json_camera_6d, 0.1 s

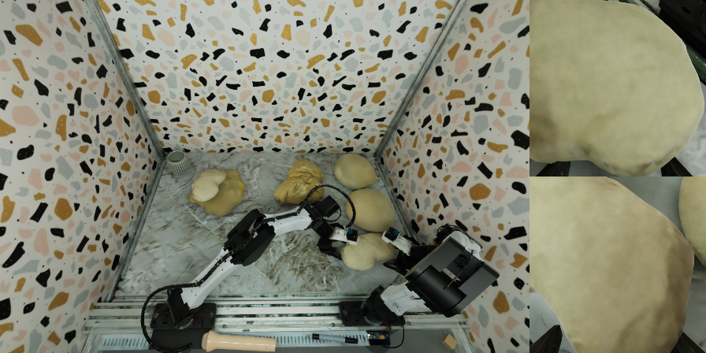R 452 283 819, -41 32 85, 61 -60 52, 81. L 292 274 862, 67 70 23, -49 65 -58, 67. Camera 878, 2 -64 -77
{"right": {"position": [0.452, 0.283, 0.819], "rotation": [-0.672, -0.738, -0.054, 0.613, -0.596, 0.518], "gripper": 0.081}, "left": {"position": [0.292, 0.274, 0.862], "rotation": [0.555, -0.276, -0.785, -0.490, 0.654, -0.576], "gripper": 0.067}}

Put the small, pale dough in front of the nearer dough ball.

{"right": {"position": [0.426, 0.286, 0.809], "rotation": [-0.595, -0.795, -0.121, 0.595, -0.536, 0.598], "gripper": 0.080}, "left": {"position": [0.319, 0.269, 0.833], "rotation": [0.466, -0.286, -0.837, -0.523, 0.675, -0.521], "gripper": 0.066}}
